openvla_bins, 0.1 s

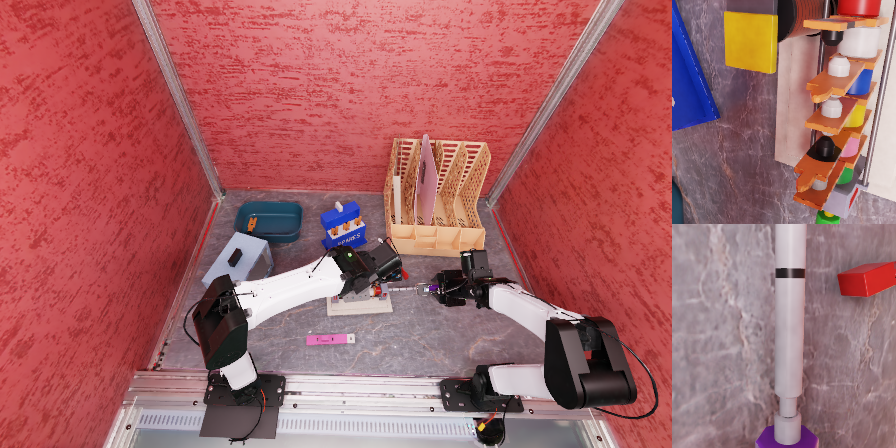R 313 199 905, -30 18 94, -4 -98 17, 35. L 46 150 784, 2 17 98, 10 98 -17, 38. Camera 872, 2 -63 -77

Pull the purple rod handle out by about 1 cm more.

128 128 128 128 128 128 98 137 124 128 114 133 125 123
